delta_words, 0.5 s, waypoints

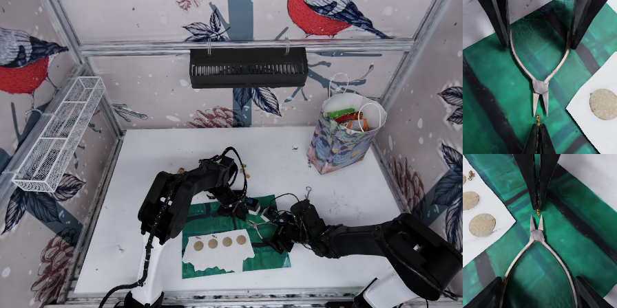R 125 868 375, -62 69 36, 50 0 86, 75. L 33 870 429, 53 80 -29, -48 -1 -88, 4. Camera 886, -1 77 64, 100 1 0

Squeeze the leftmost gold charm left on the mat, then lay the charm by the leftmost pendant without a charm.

R right 0 tipaway 0 close 11 L down 2 near 1 tipaway 0 close 3
